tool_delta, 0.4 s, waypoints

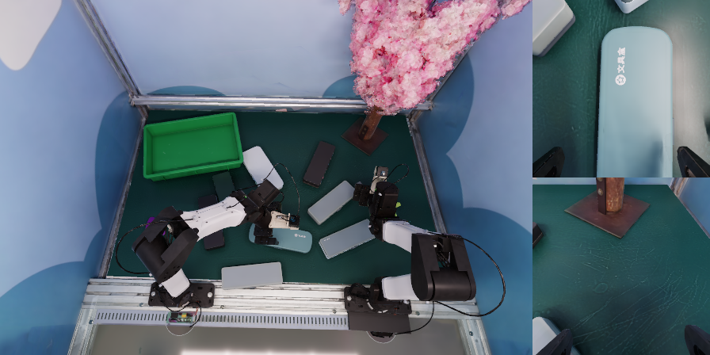R 380 920 446, 22 55 81, 98 -10 -19, 92. L 37 936 296, 48 87 -5, -16 3 -99, 92. Camera 989, 0 89 46, 100 0 0

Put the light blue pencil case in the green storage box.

L479515541495501501500
